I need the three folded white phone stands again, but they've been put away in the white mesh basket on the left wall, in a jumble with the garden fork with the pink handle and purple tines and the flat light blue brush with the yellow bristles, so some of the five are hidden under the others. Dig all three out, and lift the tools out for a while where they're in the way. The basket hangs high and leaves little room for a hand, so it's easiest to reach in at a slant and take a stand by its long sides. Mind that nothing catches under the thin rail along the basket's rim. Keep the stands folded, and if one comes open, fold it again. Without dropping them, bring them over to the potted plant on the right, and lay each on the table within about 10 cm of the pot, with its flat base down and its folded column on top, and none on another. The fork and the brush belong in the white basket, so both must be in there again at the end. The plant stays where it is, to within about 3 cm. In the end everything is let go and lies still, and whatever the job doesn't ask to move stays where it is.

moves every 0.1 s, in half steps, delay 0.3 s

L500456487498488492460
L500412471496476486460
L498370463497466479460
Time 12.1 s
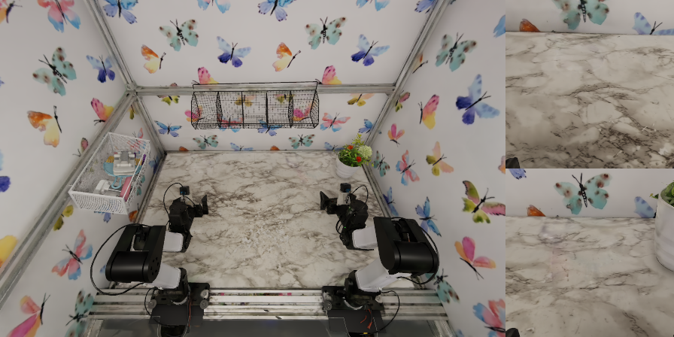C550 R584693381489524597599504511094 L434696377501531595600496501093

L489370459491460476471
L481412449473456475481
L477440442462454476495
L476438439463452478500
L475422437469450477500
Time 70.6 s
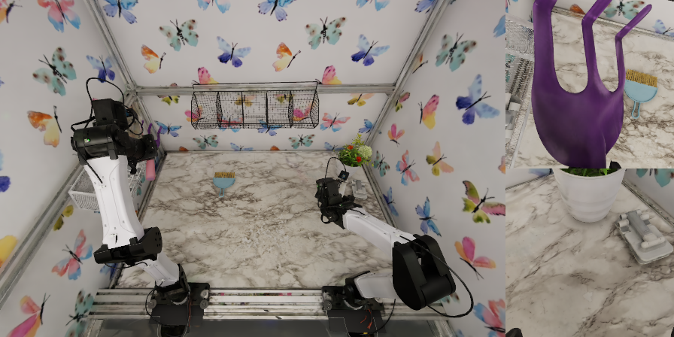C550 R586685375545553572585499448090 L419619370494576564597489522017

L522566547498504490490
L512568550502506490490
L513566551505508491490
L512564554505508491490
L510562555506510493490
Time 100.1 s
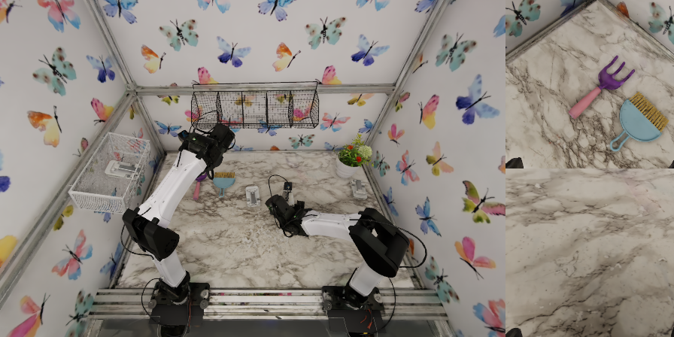C550 R534698372511558581599496489090 L446643378451570552568494573089

R448502507502488504500 L427432461519478498500
R448500507502488504500 L432434468521478497500
R439502507500486504500 L426432464522476496500
R434502505500486504500 L422432461522476496500
R425506504500484504500 L409438461522472496500
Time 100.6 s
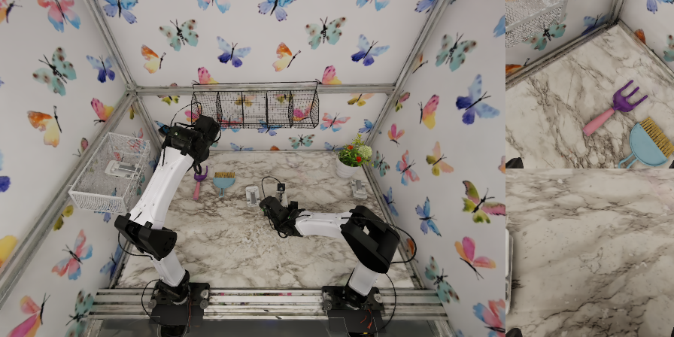C550 R527700372507558581600496495090 L434634375445567549559490580089

R422508503499482503500 L406442460522470496500
R444506504501486502500 L436452466518480496500
R449504504501488502500 L443458472516482497500
R452502505501488502500 L445462473515484495500
R447502505500488504500 L443466472514484496500
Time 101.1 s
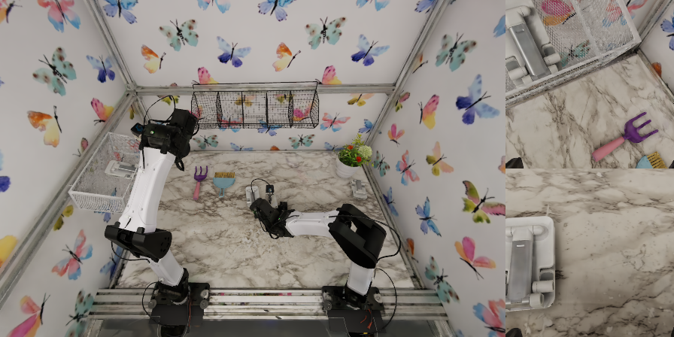C550 R515702372499559581600496503090 L419627371438564545545483588089

R458500504500490504500 L459468475514490496500
R464500504501492502500 L472468478515494495500
R467500505501492502500 L475468481517494494500
R465500505501492502500 L474470481517494494500
R469500504501492502500 L477472484517494494500
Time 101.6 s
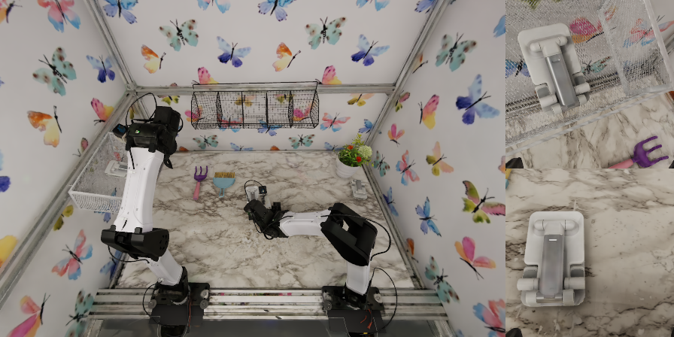C550 R509704372495559580600497509090 L409625369433564539536482592089

R469498505501492502500 L480472485517496494500
R471498505502494504500 L482474486517496494500
R469498505500494504500 L482474486515496495500
R471500505500494504500 L482476486514496493500
R476500505501494502500 L488478488513498494500
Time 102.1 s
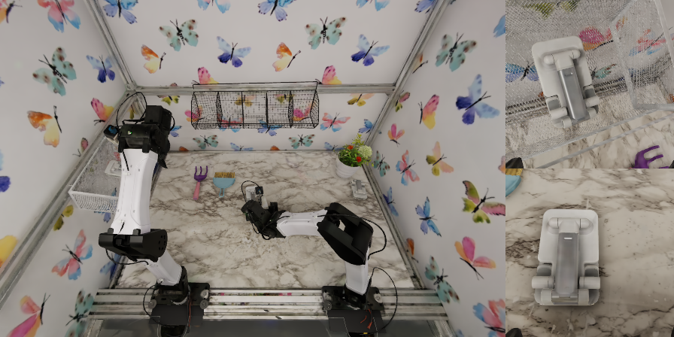C550 R506704371493560580599496512090 L405624367432563537531479593089

R479498503 L493476490514498496500
R482498504 L498476492514500496500
R483496506 L501476493514500498500
R485496505 L501476493514500498500
R485498505 L499476494514500498500
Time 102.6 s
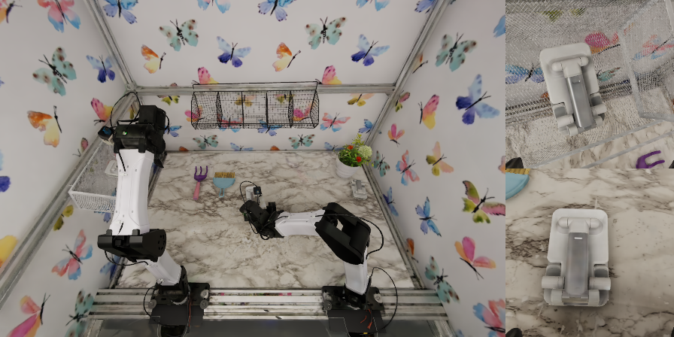C550 R504705371491560580599496514090 L402624366432564536529479593089

R488498503 L500478491514500496500
R492498502 L499480494512500497500
R496498500 L498488496508500498500
L500496500
hold
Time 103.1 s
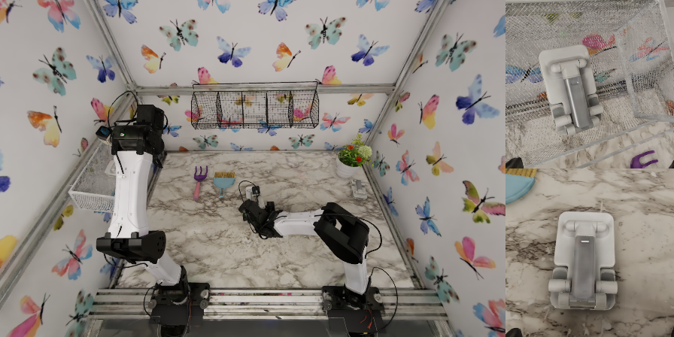C550 R502704372490559580599497515090 L403622366433563538529475592089

L499506503
L499508503
L499508503
L500506500
L500504500
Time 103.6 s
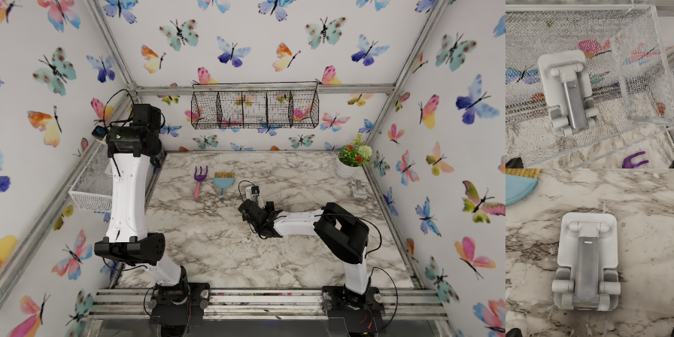C550 R502704372489559580599497515091 L403620365433562541529471591089

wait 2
R499508516499502503500 L475518507493492499500
R495516531 L450532512488486499500
R494522543 L432546521484480499500
R499524549499504503500 L431552528484482499500
R500520551500504504500 L435554531483484497500
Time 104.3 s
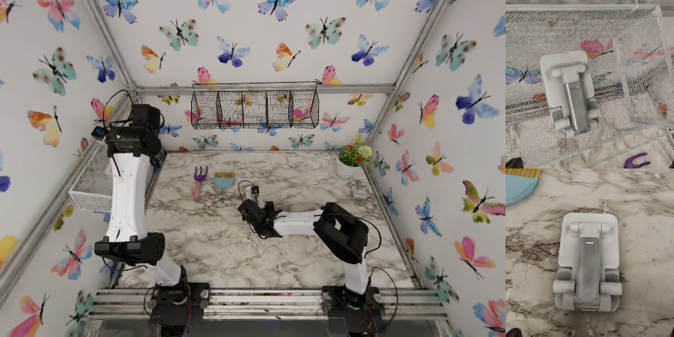C550 R501705372489559580599498515091 L400621365432563538526472592089

R495516551500504504500 L434552529484484499500
R494518545 L437550525482484500500
R496518539 L445544524483484501500
R501516526 L459526517488488503500
R502514523501500502500 L467520509488490508500
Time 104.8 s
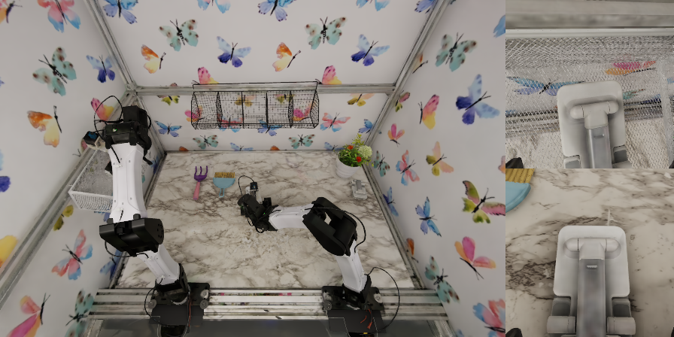C550 R499710381490560580599499513091 L386632368429567520512483598089

R501514522 L470516501489490510500
R500512524 L471516500488490512500
R503510521 L472518502487490510500
R502510519 L477520502487492510500
R503508516 L478520501487492510500
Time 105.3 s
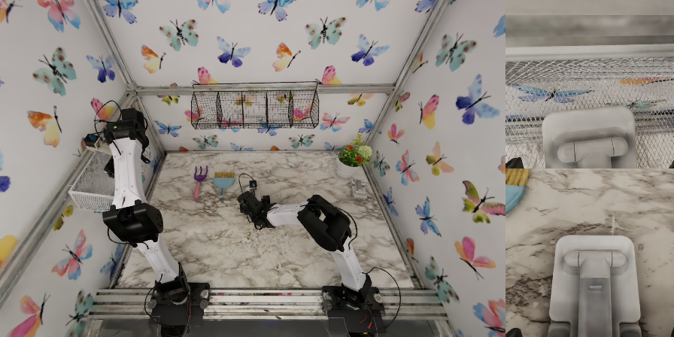C550 R498713386489560579599500513091 L379638371428568510505491599089

R503510516 L479518499490494511500
R505510515 L480516500490494511500
R506510517 L480516500490494511500
R505508515 L483508501492494511500
R506506513 L485508501492494511500
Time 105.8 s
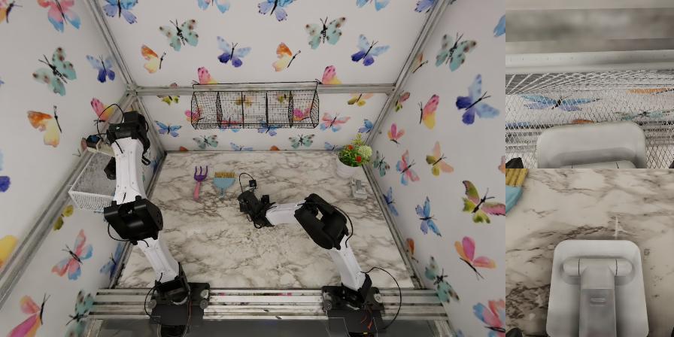C550 R498716388489560580599500513091 L376643372425566503502498600089

R504504509 L487506500493496508500
R504502509 L491506500494496505500
R506502508 L491504500494496505500
R505502506 L493504499494498505500
R507502506 L493504499495498504500
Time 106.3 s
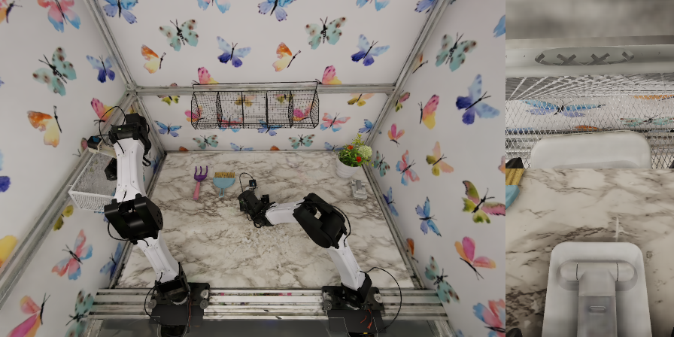C550 R498716389489560580599500513091 L375643372423564502501499600089

R507502506 L495502498
R504502505 L495502498
L497504499
hold
hold
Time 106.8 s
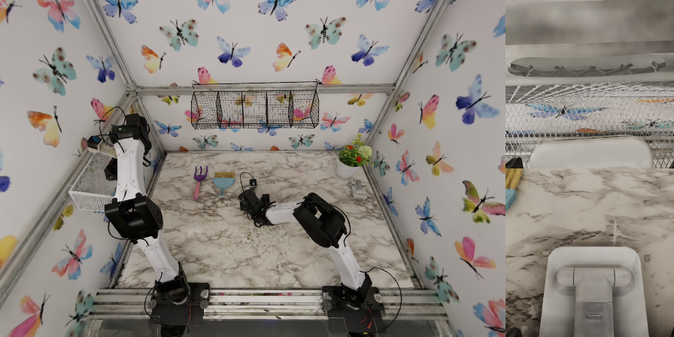C550 R498716390489559580599501513091 L374643372422562500500500600089

hold
hold
hold
R499498498500502500460 L501500502500500500460
R499498498500502500460 L500500500500500500460
R499500498498502501460 L500500500500500500460
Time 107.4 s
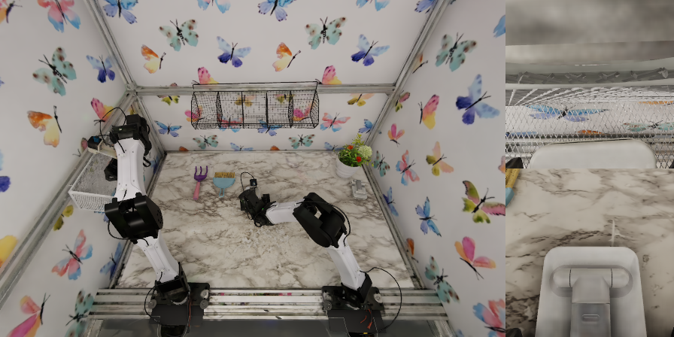C550 R499717390489559580599501513091 L373644372422562499500501600089

R504500498500502500460 L501500502500500500460
R504500500500502500460 L501500502500500500460
R502500499500502500460 L501498502500500500460
R502492499 L501490502503502501490
R502486499 L500480504507502501490
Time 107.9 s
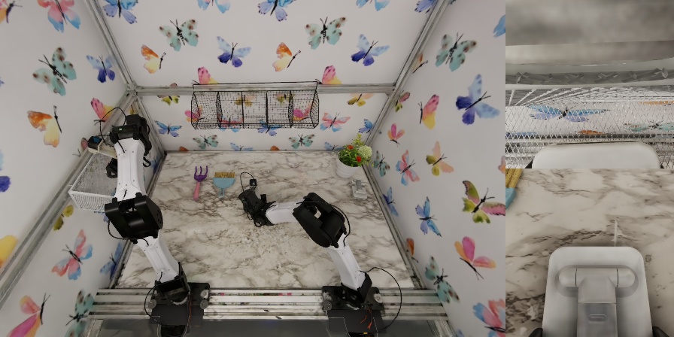C550 R498717390489560580599501513063 L373644371422562499500501600063

R504480500 L500468504512504501490
R504474500 L501456506515506504490
R504468500 L504442505521506503490
R504462500 L508432503527506501490
R504456500 L515416499531508496490
R504452500 L521410497532508492490
